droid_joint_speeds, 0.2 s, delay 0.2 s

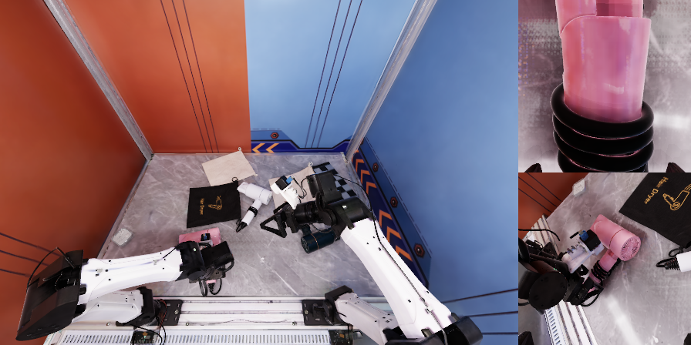R joints 19 67 65 -53 -49 -7, 214 -98 260, 13 83 -54, 72 -45 -53, 94. L joints -64 81 43 -49 -10 -72, 122 117 31, 17 3 -99, 16 -99 0, 72. Camera -55 -63 793, 65 0 -76, 0 -100 -1

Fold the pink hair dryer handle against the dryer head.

[0.00, 0.00, 0.00, 0.00, 0.00, 0.00, 0.00, -0.01, 0.00, 0.00, 0.00, 0.00, -0.01, 0.23]
